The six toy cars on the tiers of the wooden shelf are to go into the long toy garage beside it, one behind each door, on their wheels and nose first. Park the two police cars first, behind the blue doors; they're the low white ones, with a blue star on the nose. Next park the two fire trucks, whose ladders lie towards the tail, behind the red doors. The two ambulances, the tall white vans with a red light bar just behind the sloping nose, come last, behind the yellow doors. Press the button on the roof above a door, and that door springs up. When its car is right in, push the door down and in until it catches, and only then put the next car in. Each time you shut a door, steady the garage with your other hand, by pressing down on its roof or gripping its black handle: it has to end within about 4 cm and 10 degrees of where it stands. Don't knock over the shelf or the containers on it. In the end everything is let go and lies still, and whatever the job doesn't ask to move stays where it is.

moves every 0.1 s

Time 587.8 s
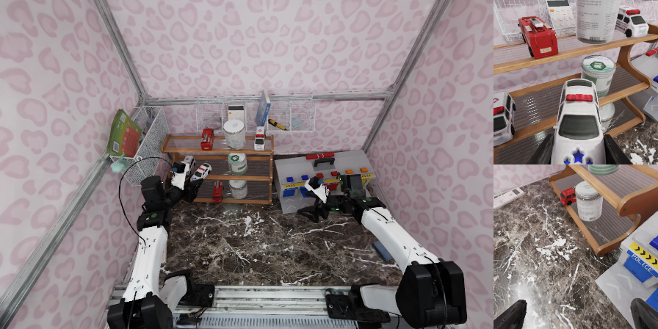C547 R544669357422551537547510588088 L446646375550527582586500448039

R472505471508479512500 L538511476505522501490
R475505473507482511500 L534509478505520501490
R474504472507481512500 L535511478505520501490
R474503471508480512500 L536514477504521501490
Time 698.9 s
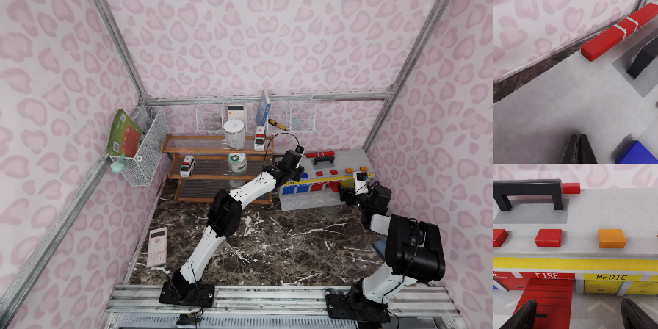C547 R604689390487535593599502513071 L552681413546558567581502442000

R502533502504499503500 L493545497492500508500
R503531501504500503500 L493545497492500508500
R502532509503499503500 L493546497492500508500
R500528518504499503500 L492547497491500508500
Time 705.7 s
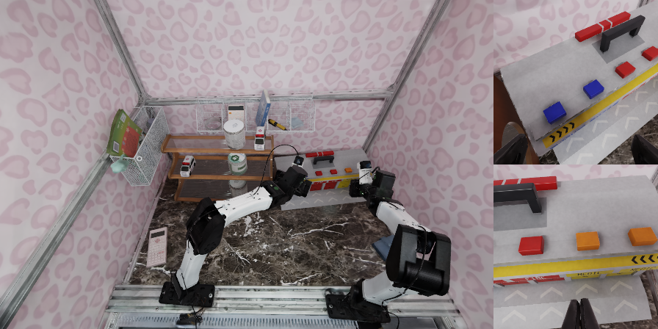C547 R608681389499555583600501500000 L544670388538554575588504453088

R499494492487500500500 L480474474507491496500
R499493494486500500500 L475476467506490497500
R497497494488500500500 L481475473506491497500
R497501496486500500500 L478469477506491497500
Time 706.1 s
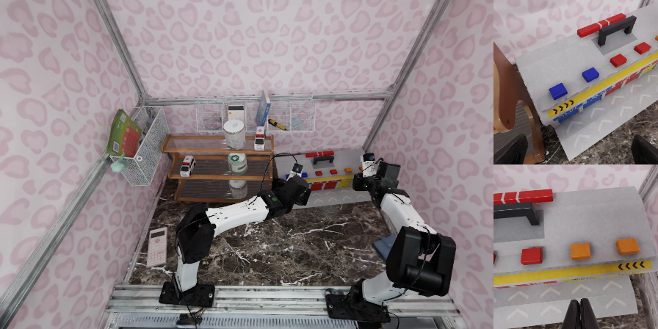C547 R610673390502561580600501497000 L540665377535550579590505457088

R498505499484500500500 L470469480506491498500
R498501504483500500500 L463469478505490500500
R496505500486500500500 L470474484504492501500
R495510500486500501500 L470470495504491500500
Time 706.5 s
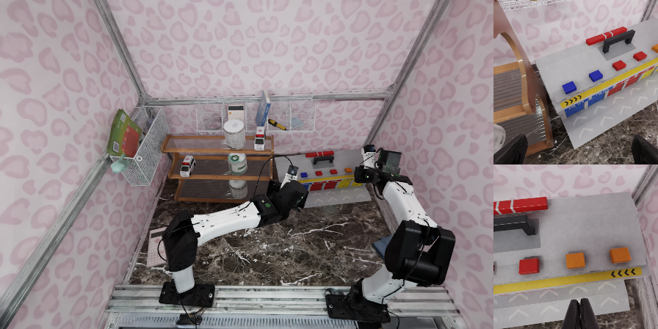C547 R612669393504567574600499496000 L534657370532545583592504462088

R495514502484500502500 L466471505504491501500
R497511509484501502500 L460467509504490501500
R496510506486501502500 L465468507504491501500
R495513504486501502500 L462464511504490500500
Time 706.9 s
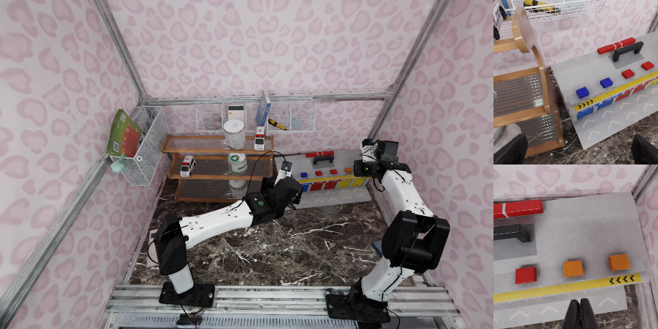C547 R613668398504573568600499494000 L527650371528543586594505467088

R494515504486501502500 L462462513504490500500
R495515509485501502500 L460457515505490500500
R494516506487500502500 L464459513505492500500
R495517506488500502500 L465458515505492499500
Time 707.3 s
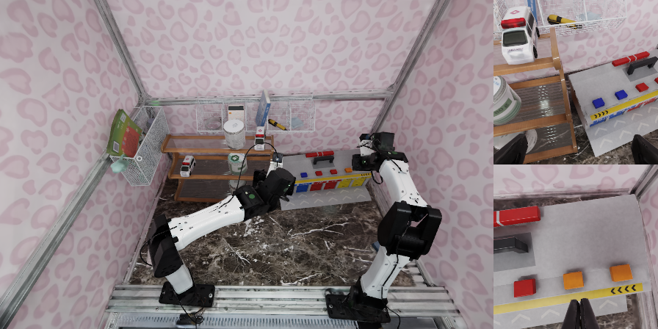C547 R613668404504578563600500494000 L520641375523540589596504473088

R495518507489500501500 L465459519505492500500
R496517513489500501500 L463458523505491500500
R494517509491500501500 L469466518504492501500
R494521506492500501500 L475470523505493500500
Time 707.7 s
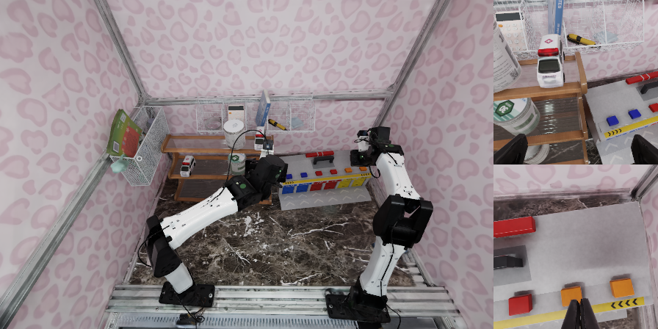C547 R614669409505580559600499493000 L513632381518536591598503480088

R494524503494500501500 L479475530505493500500
R496523507496499501500 L480476540505493500500
R496521508497499500500 L487482536504494500500
R495524503497499501500 L495490534503496500500
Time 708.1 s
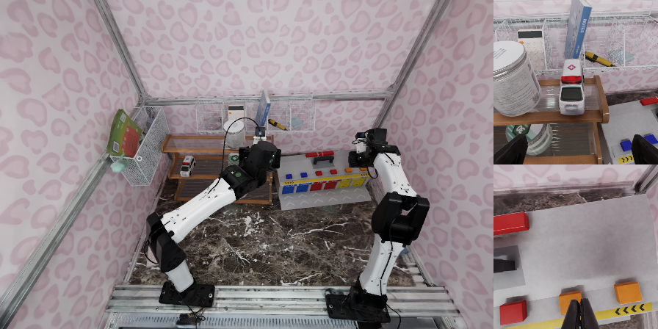C547 R614673411505582557600499492000 L507625391511532594599502488088

R494525499496499501500 L499495530502498500500
R493528495495499501500 L499494530503498499500
R492528493494499501500 L497493528503498499500
R492525493495499501500 L497492523503498499500
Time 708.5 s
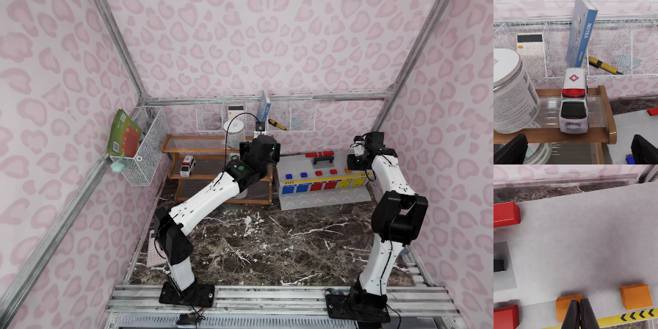C547 R614678410505583556600499492000 L507626399509531595599502490088

R492519495496499501500 L498491517503499499500
R493517494495498501500 L497493510
R493515493495498502500 L497496506501499500500
R493517492493498502500 L496497505
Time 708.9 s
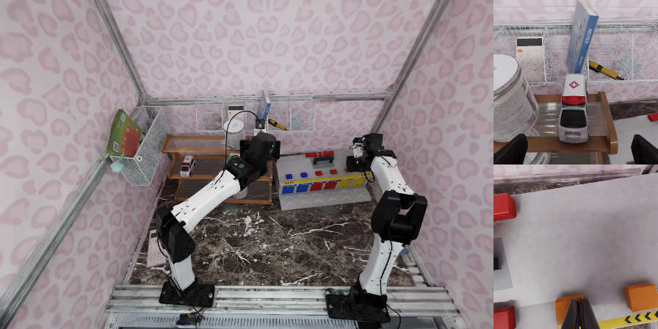C547 R614680410505583555600499492000 L508625401510530595599501490088

R493520490492498502500 L496498504
R493523489491498502500 L495499503
R493523489491498502500 L495499503500498501500
R493523489491498502500 L495499503
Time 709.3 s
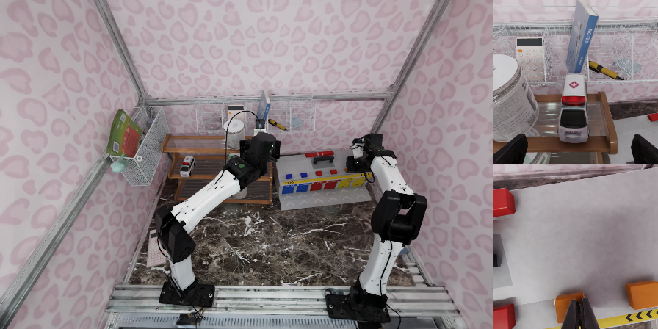C547 R613681409505584554600499492000 L508625401510530595599501490088

R494522490492498502500 L495499503
R494521491493498502500 L495499503
R494520492493498502500 L495499503
R493520492493498502500 L495499503
R493520492493498502500 L495499503
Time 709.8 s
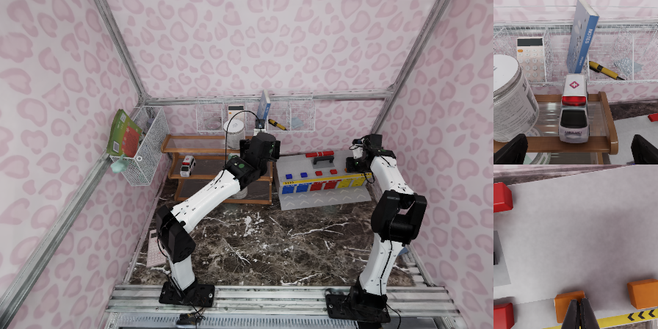C547 R613681409505585553600500492000 L508625401509530595599501490088

R494518492494498502500 L496499502
R494516492494498502500 L498500502
R495514493495498501500
R495511495495499501500 L500502501
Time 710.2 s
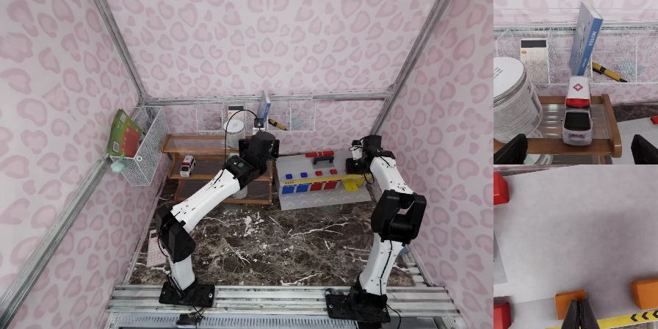C547 R613683408504586551600500493000 L507624401508529595600501491088

R495511495496499501500 L500502500
R495511495496499502500
R495511494496499502500
R495511494496499502500
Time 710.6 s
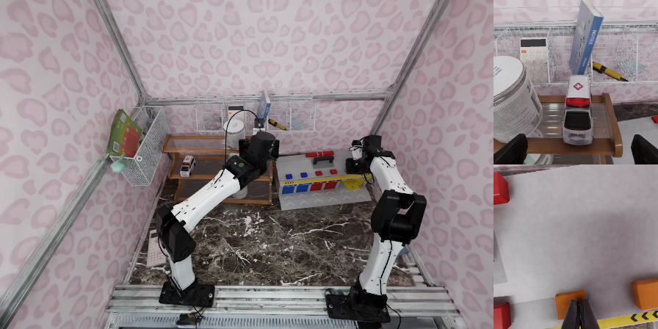C547 R613683408504586551600499493000 L507625402508530595600502491088

R496496494497499501500 L501504511503501500485
R498481494 L501508521505502499484
R498481495 L502509520505502499491
R499468497500500500500 L506515524506503499500
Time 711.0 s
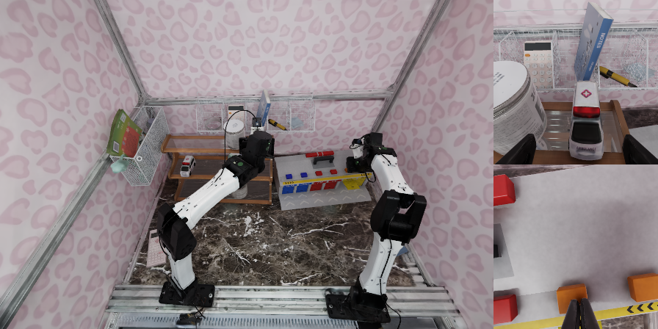C547 R613681407503587549600500493000 L504626407506527596600503493074

R501460497502500500500 L510516525507505499500
R501462501504501499500 L510511520507505498500
R502468503505501499500 L509514520505504498500
R501481501504500499500 L510516518504504497500
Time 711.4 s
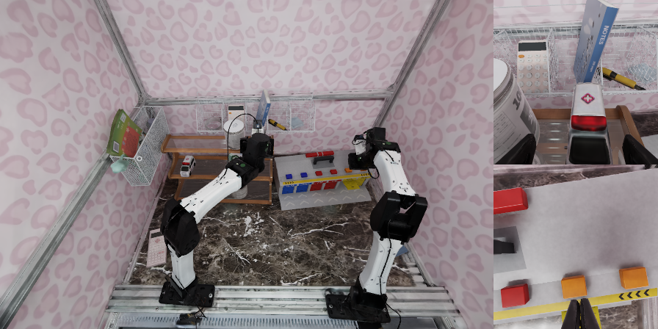C547 R613675407503588548600500494000 L505631413506523597600504493074

R502485501504501499500 L510516516503504497500
R502483504505501499500 L508518514501504498500
R502483504505501499500 L507512508501504498492
R502483504505501499500 L507506503501503498492
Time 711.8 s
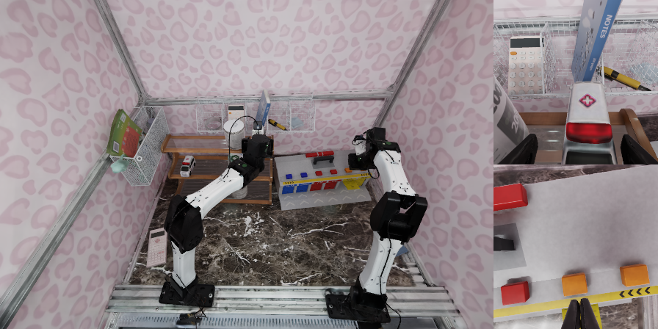C547 R612675406503588547600500494000 L506636417507522597600503492068

R502484504505500499500 L507503500501503498495
R502486503504500499500 L506503500501503499500
R501489502504500499500 L506504500501503499500
R501491502503500499500 L506504499501503499500
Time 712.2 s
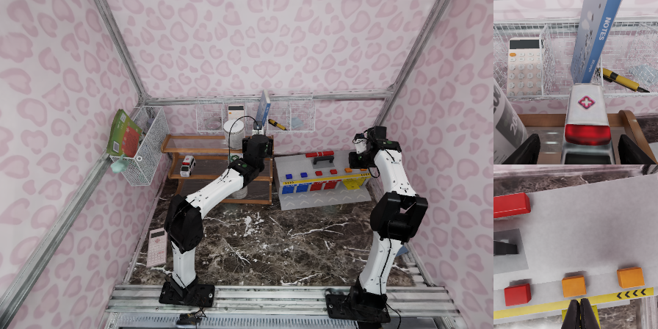C547 R613673407503587549600500494000 L506635417508521597600502492066

R500493501 L505504499500503499488
R500493500 L504502499500502499488
R500494500 L503500499500501499493
R500494500
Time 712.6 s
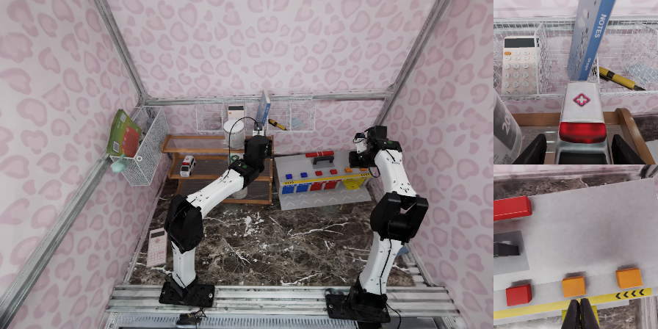C547 R613672407504586550600500494000 L507636417510521597599502489055

R501497500
hold
L500501500500500500460
L500501500500500500460
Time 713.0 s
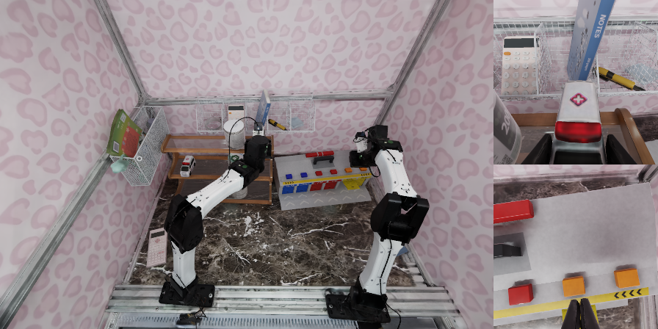C547 R613671407504586551600499494000 L507636417510521597599501489045

L499501500500500500460
L499501500500500500460
L500501500499500500460
R497501489502495502540 L497488492500498500490
